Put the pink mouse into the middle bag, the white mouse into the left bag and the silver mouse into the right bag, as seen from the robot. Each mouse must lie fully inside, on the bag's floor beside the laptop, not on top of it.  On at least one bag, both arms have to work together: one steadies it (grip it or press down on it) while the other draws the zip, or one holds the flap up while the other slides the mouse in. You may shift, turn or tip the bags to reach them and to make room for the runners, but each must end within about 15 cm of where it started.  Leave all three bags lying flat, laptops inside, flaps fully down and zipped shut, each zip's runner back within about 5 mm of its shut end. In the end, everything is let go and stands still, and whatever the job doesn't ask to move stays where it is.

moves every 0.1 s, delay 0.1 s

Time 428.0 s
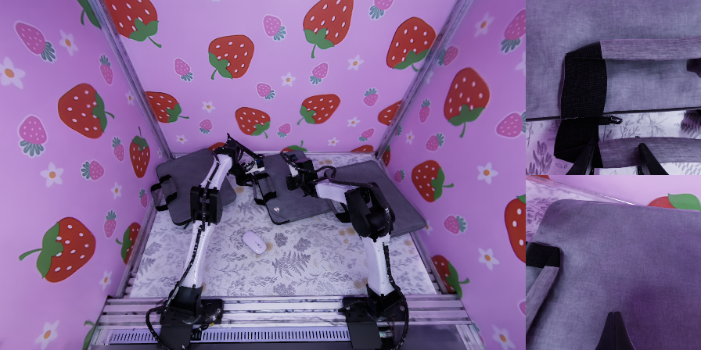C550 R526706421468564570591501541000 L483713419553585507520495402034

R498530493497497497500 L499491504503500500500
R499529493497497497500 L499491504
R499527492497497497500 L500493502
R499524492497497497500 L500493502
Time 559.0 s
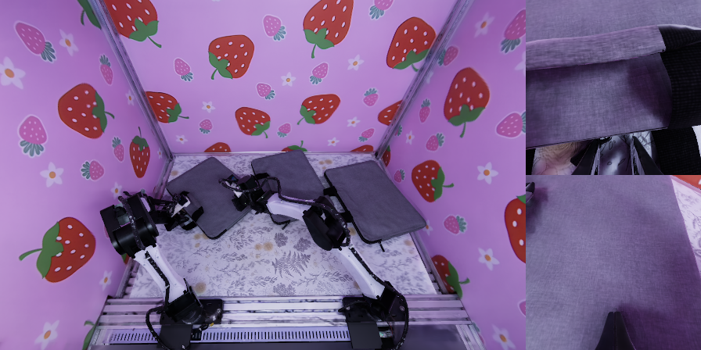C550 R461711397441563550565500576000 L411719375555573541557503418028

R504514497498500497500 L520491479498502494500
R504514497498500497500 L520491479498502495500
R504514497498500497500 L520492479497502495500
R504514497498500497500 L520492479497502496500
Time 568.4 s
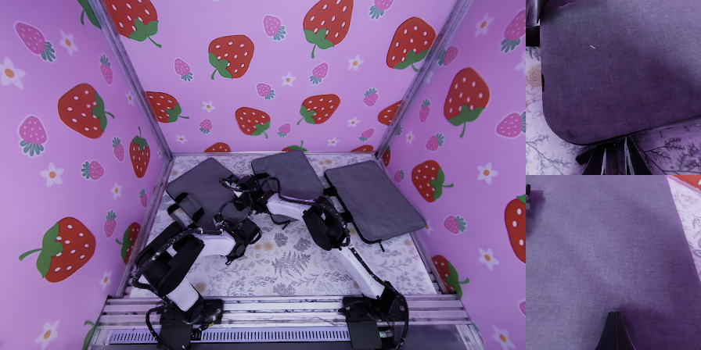C550 R461711397441563550565500576000 L454719352460574554584506553017

R504514497497500497500 L512495519507498499500
R504514497497500497500 L513495520508498498500
R504514496498500497500 L514495521508499498500
R504514496498500497500 L513495519508499498500
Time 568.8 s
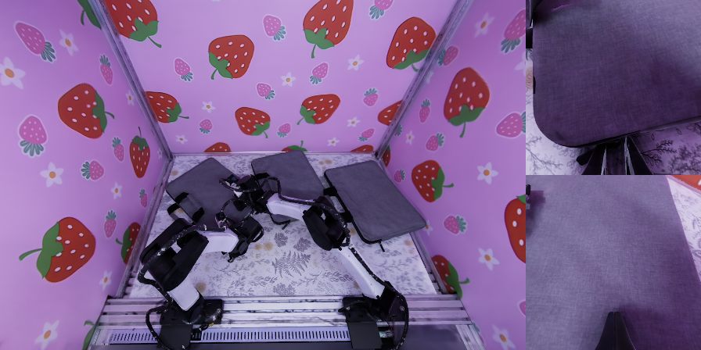C550 R461711397441563550565500576000 L455719354459574553584508554017

R504514496497500497500 L511495517508499498500
R504514496497500497500 L510495516508499498500
R504514496497500497500 L509495515508499498500
R504514496497500496500 L509495515508499498500
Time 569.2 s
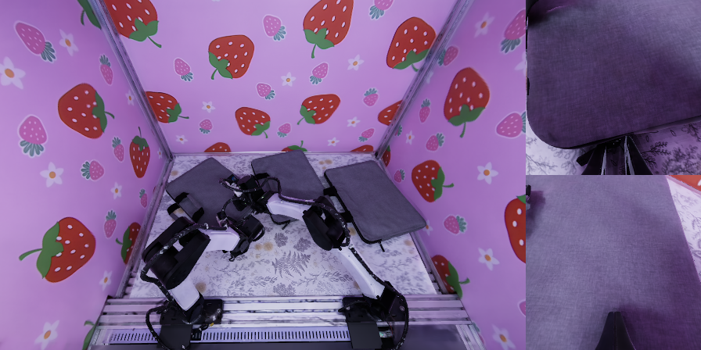C550 R461711397440563550565500576000 L456719354459574553584508554017

R504514496497500497500 L509495515508499498500
R504514496497500496500 L509495514508499498500
R504514496497500496500 L507495512508499498500
R504514496497500496500 L505495509506499498500
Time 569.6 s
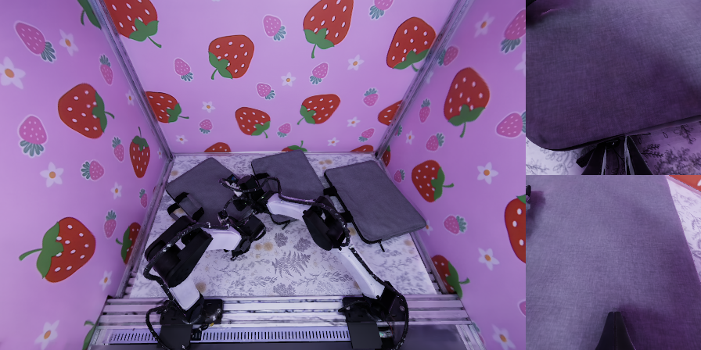C550 R461711397440563550565500576000 L457719356459573555584507554017

R504514495497500496500 L504495509506499498500
R504514495497500496500 L504495509506499498500
R504514495497500496500 L504495508505499498500
R503514494497500496500 L503495507505499498500
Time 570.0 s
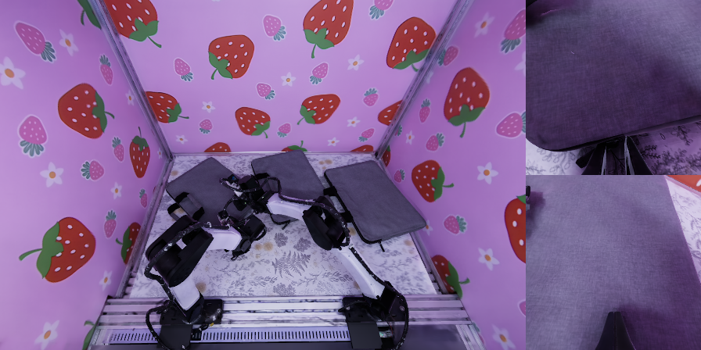C550 R462711398441562551565500576000 L458719356459572556584505554017

R503514494497500496500 L502495506504499499500
R503514493497500496500 L502496505503500499500
R502514492496499496500 L501496504
R502514491496499496500 L500496503
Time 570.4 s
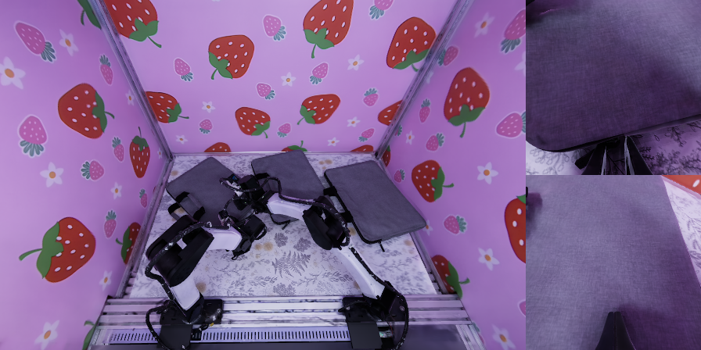C550 R462711399441562552566500575000 L458718357461572557584503554017

R501514491496499496500 L499496502
R501514490496498496500 L499496502
R501514490496498496500 L499497502
R501514490496498496500 L498497501
R501514490496498497500 L498497501
R501514490496498497500 L499497501
R501514490496498496500 L499497501
R501514490496499496500 L499497501
R501514490496498496500 L499497501
R501514490496498496500 L499497501
R501514490496498497500 L499497501
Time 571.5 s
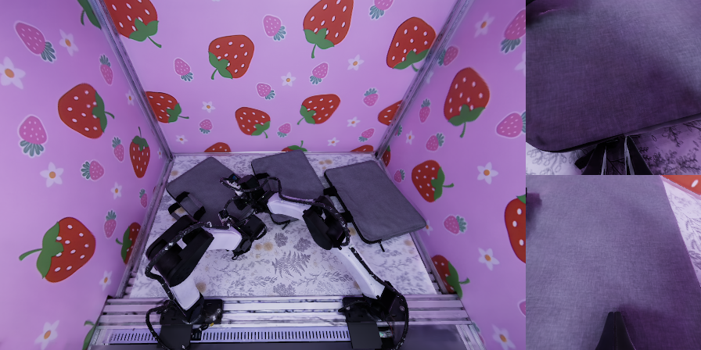C550 R462711399441562552566500575000 L459718357461572558584503554017

R501514490496498497500 L499497501501499500506
R501514490496498496500 L499497501501499500506
R501514490496499496500 L499497500
R501514490496499496500 L498498499
R501514490496498496500 L498498499
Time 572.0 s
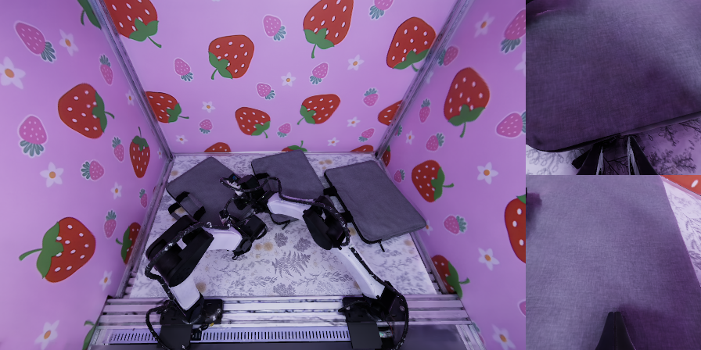C550 R462711399441562552566500575000 L459718358462572558584501554022

R501514490496498496500 L498498499
R501514490496498496500 L497496495
R501514490496498496500 L496494491
R501514490496498497500 L496492487500500502506
R501514490496498497500 L495493483498500502506
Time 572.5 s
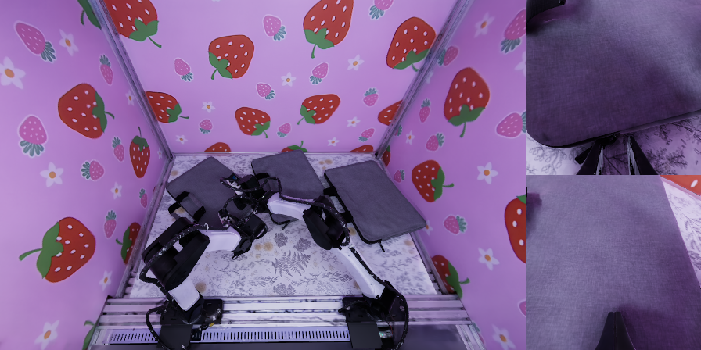C550 R462711399441562552566499575000 L460714358462570561584498554025

R501514490496498496500 L496491480495500503508
R501514490496498496500 L497493475491500503505
R501514490496498496500 L497504474488501503500
R501514490496498497500 L493516474486501504500
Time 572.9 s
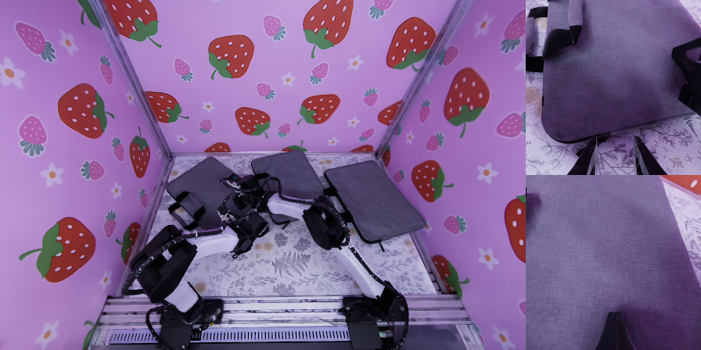C550 R462711399441562552566499575000 L461703359462564567583491555032

R501514490496498497500 L491525475485501504500
R501514490496498497500 L492526477485502504500
R501514490496498496500 L494526478485502503500
R501514490496498496500 L494526479485502503500
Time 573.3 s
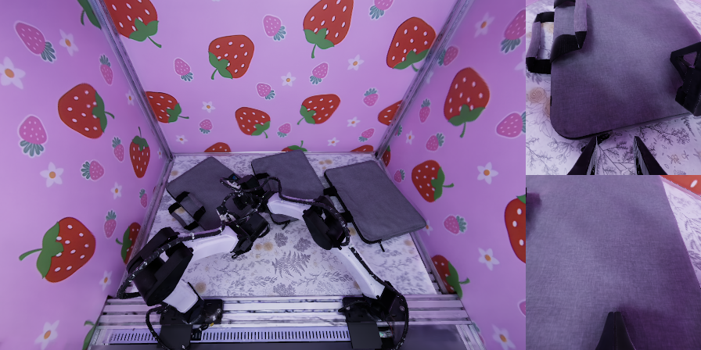C550 R462711399441562552566499575000 L460703358461564566583493556032

R501514490496498496500 L495525480486502502500
R501514489496498496500 L497523483488502501500
R501514490496498497500 L499519487491502500500
R500514489496498497500 L502511493494501499500
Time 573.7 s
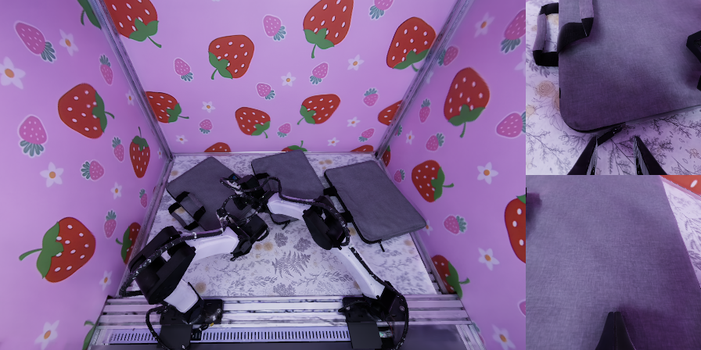C550 R462711399441562552566499575000 L458708353459568560583501555032

R500514490496498497500 L503505497497501498500
R501514490496498496500 L502501500
R500514489496498496500 L502499501
R501514490496498496500 L501498502
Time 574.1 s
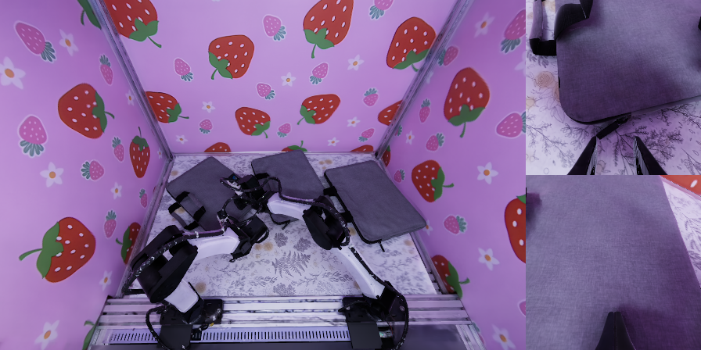C550 R462711399441562552566499575000 L459709352461571558584502555032

R500514489496498497500 L500498502
R500514489496498497500 L500498502
R500514489496498497500 L500498502
R500514489496498496500 L500498502
R500514489496498496500 L500498501
R501514490496498497500 L500498501
R501514490496498496500 L499498501
R501514489496498496500 L501503501
R500514489496498496500 L503507501501502501500
R500514489496498497500 L502514502
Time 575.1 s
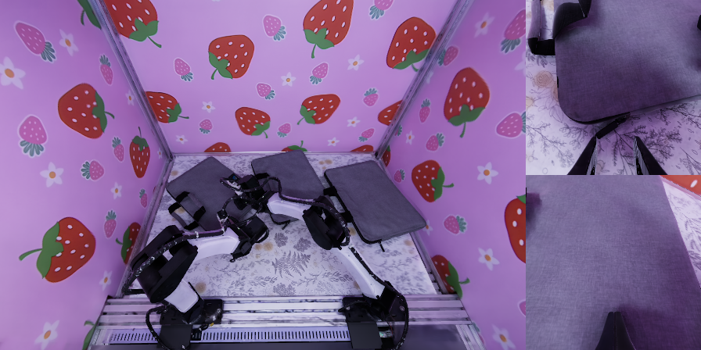C550 R462711399441562552566499575000 L459710353461571559584501554032

R501514490496498497500 L500519502
R500514489496498497500 L500517502
R500514489496498496500 L500513503
R501514490496498496500 L500511504
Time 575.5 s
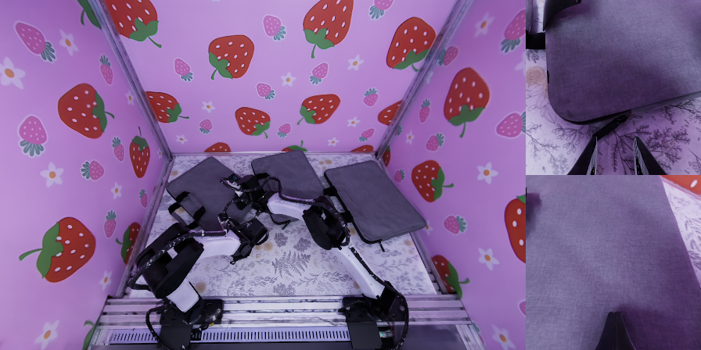C550 R462711399441562552566499575000 L460714353462571559585501553032

R500514489496498497500 L499511503
R500514489496498497500 L498511501
R500514489496498496500 L497508503
R501514489496498496500 L495506505
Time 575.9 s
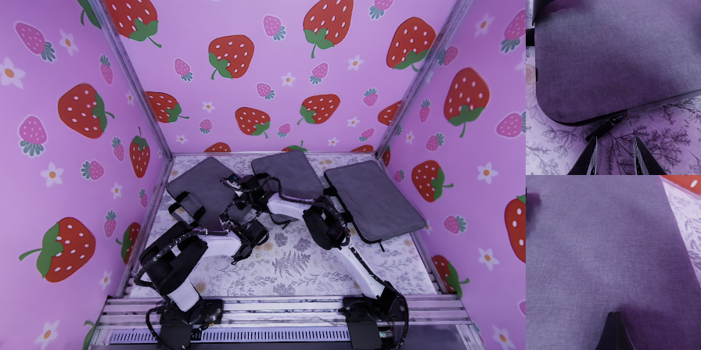C550 R462711399441562552566499575000 L460716353463571560585501552032

R501514490496498497500 L493506506
R500514489496498497500 L492506507
R500514489496498496500 L494506505
R501514490496498496500 L496506503
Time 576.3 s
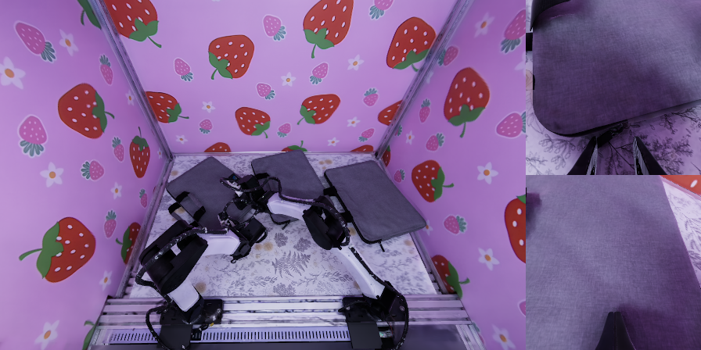C550 R462711399441562552566499575000 L459716356462570560585500553032

R500514489496498496500 L498506500
R501514490496498497500 L498506499
R500514489496498497500 L497506499
R500514489496498497500 L497506498
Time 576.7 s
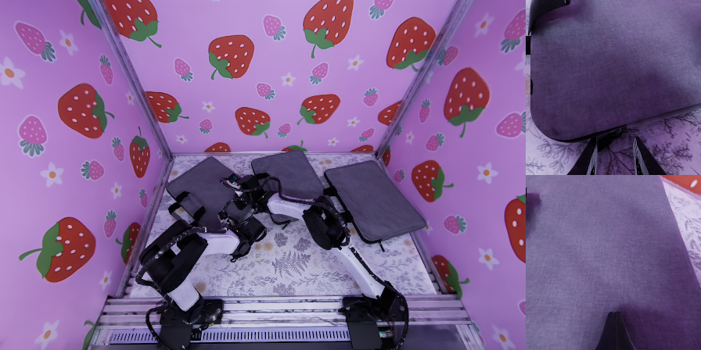C550 R462711399441562552566499575000 L459716356462570561585501552032

R501514489496498496500 L498505499
R501514489496498496500 L499503499
R500513489496498497500
R500514489496498497500
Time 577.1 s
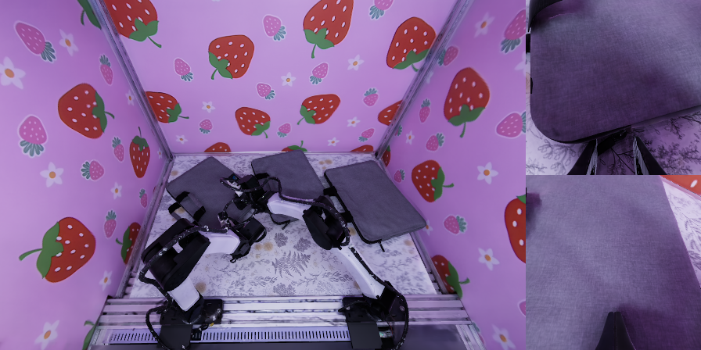C550 R462711399441562552566499575000 L458717356461570560585502552032

R500514489496498496500
R500514489496498496500
R500514489496498496500
R501514490496498497500
R501514489496498496500 L500500500500500499494
R500514489496498496500 L500500500500500499494
R500514489496498497500 L500500500500500500488
R500514489496498497500 L500500500500500500489
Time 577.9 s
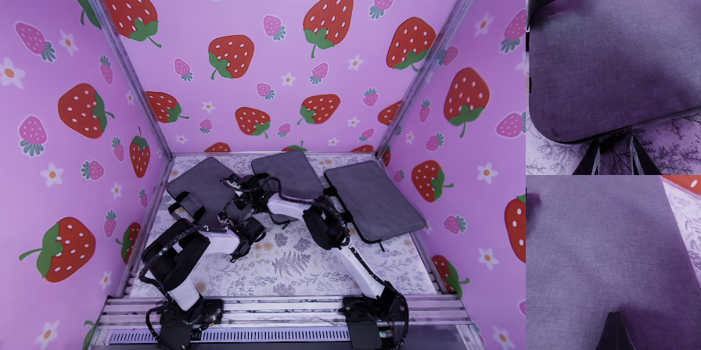C550 R462711399441562552566499575000 L458717356462571559585502553023

R501514490496498496500 L500499500500500500493
R500514489496498496500
R500514489496498497500
R501514489496498497500
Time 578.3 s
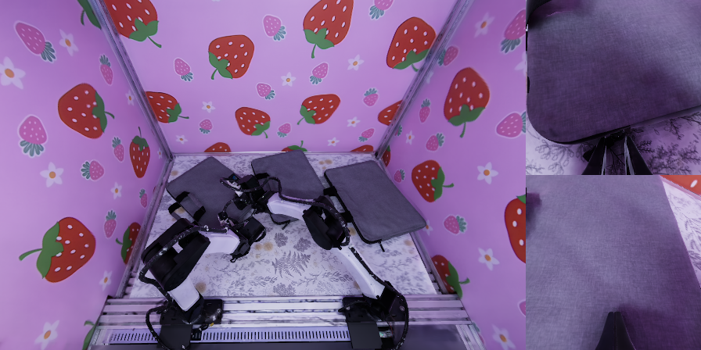C550 R462711399441562552566499575000 L458717356462571559585501553017

R500514489496498496500
R500514489496498496500 L502499502
R501514490496498496500 L505499505
R500514489496498497500 L504499505
R500514489496498497500 L506499507
R500514489496498496500 L508499508
R500513490496498497500 L507498508
R500514489496498496500 L508498508
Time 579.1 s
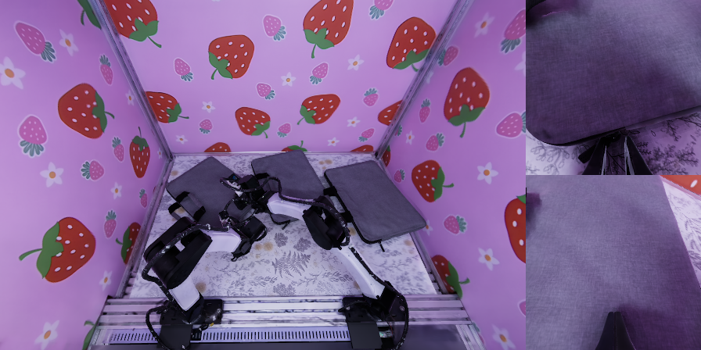C550 R462711399441562552566499575000 L459718357461571559585503553017

R500514489496498496500 L506498506
R501514490496498496500 L506498506
R501513490496498497500 L506498506
R500514489496498497500 L506498506
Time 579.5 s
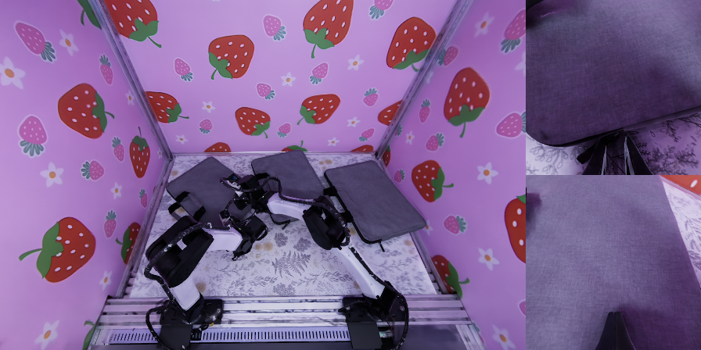C550 R462711399441562552566499575000 L459718357461571558585504553017

R500514489496498497500 L506498506
R500514489496498496500 L506498506
R500514489496498496500 L506497506503500498500
R501514490496498497500 L506497506503500498500
R500514489496498497500 L505497506503500498500
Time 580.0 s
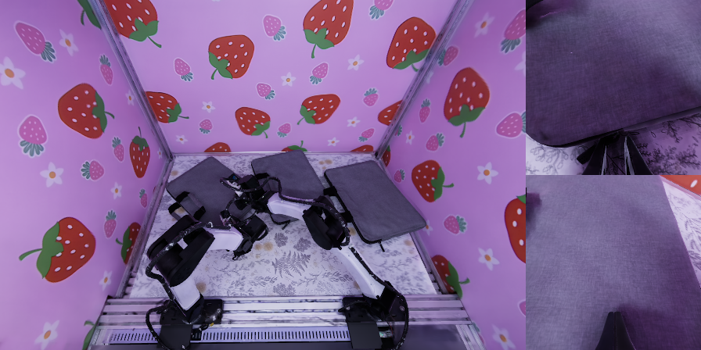C550 R462711399441562552566499575000 L459718357460571558585505553017

R500514489496498496500 L505497506503499498500
R501514490496498496500 L505497506503500497500
R501514490496498497500 L505497506503500497500
R500514489496498497500 L505497505503500497500
R500513489496498497500 L505497505503500497500
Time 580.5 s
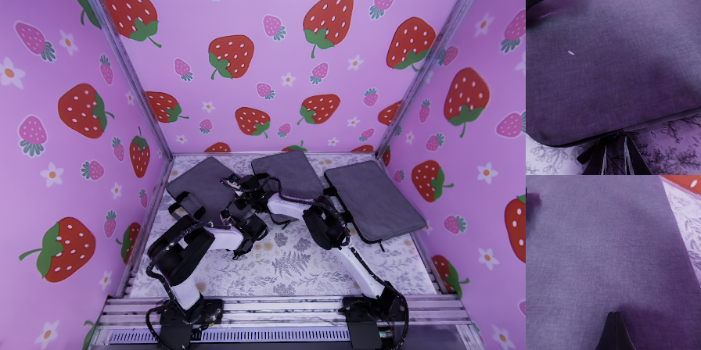C550 R462711399441562552566499575000 L459718357460571557585505553017

R500514489496498496500 L504497505503500498500
R500514489496498496500 L504497504502500498500
R500514488496498496500 L502498503
R499514488496498496500 L501498502
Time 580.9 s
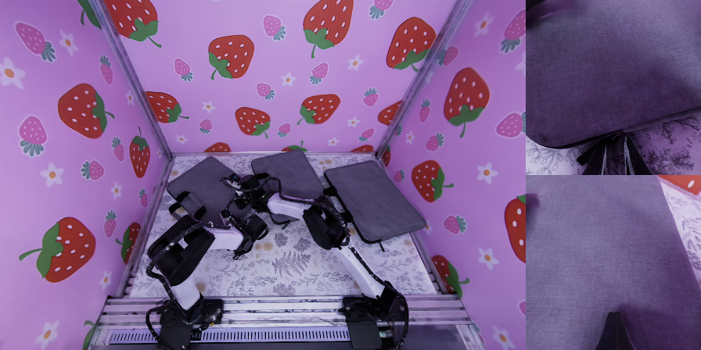C550 R463711400442562553567499574000 L460718358461571559585503553017

R499514488496498497500 L501499502
R499514487495497497500 L501499501
R499514487495497497500 L501499501
R499514487495497497500
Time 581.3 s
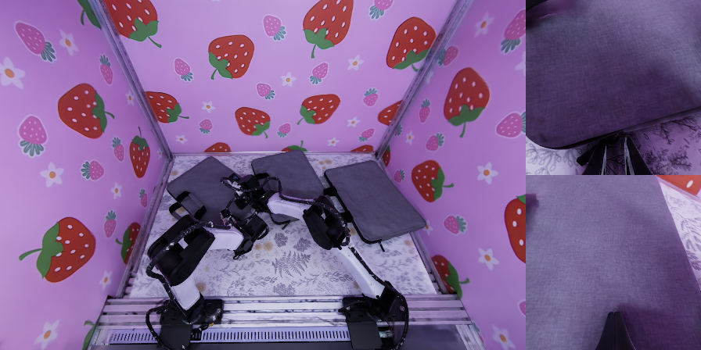C550 R463711400442562553567499574000 L460718358461571559585502553017

R498514487495497497500
R499514487495497497500 L500499500500500500506
R498514487495497497500 L500499500500500500506
R499514487495497497500
R498514487495497497500 L499500498
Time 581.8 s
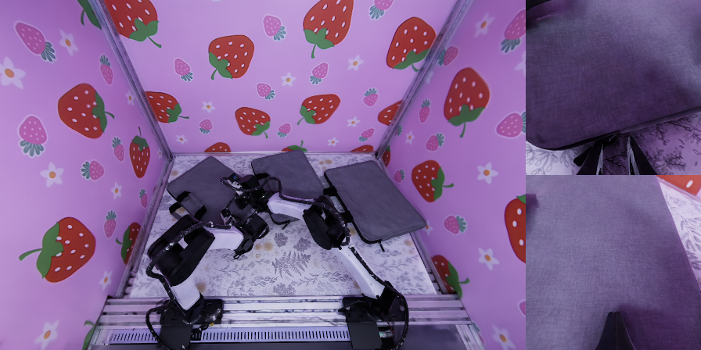C550 R463711400442562553567499574000 L461717359462571559585501553022

R499514487495497497500 L499500498
R499514487495497497500 L498500498
R498514487495497497500 L498498494
R498514487495497497500 L498495490
R498514487495497497500 L498490487500500501506
R498514487495497497500 L499485483499500501506
R499514487495497497500 L498480481498500502508
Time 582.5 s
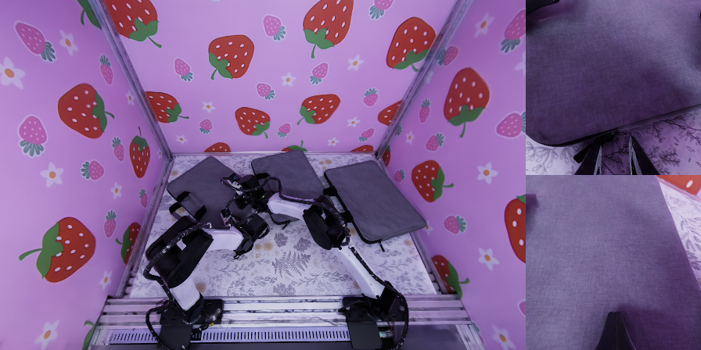C550 R463711400442562554567499574000 L462715358464570561585498553028

R499514487495497497500 L497477480497499504505
R499514487495497497500 L491487481495499506500
R498514487495497497500 L483500479493499509500
R498514487495497497500 L478509479492499511500
